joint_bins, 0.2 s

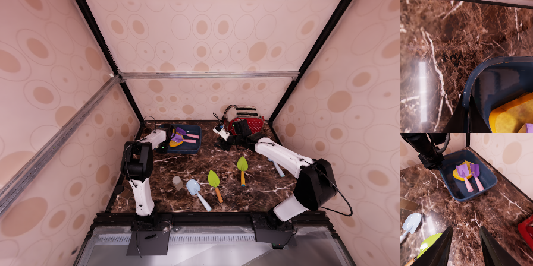R joints 31 96 73 -23 -25 -23, 380 -45 192, 38 66 -65, 85 -52 -2, 45. L joints -6 117 84 -51 -25 -95, 406 334 56, 13 42 -90, 99 -3 12, 4. Camera -54 64 798, 64 -1 -77, -1 -100 0

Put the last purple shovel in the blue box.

128 128 128 129 128 128 132 131 136 140 125 128 132 0
